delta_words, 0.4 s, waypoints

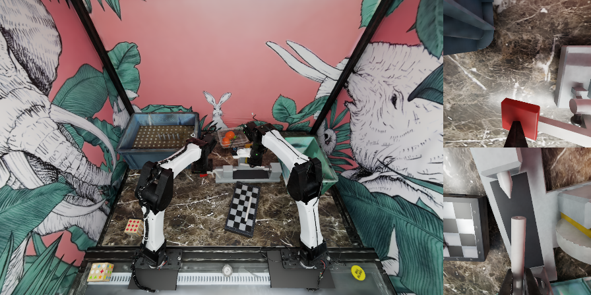R 156 752 510, -5 100 1, 24 0 97, 11. L -95 789 490, -4 99 14, 100 4 3, 0. Camera 879, 0 77 64, 100 0 0

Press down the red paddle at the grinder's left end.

R left 2 down 24 away 11 ccw 15 tipleft 4 close 11 L right 3 down 31 away 3 cw 1 tipright 2
